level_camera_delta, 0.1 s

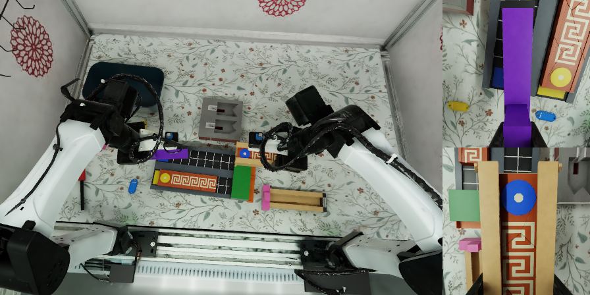R 152 637 203, -35 94 4, 9 -1 100, 56. L -191 664 221, 19 98 4, 5 3 -100, 20. Camera 800, 2 94 34, 100 -2 0

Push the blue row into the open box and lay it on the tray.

R473487503500504499484 L472505480496501499484
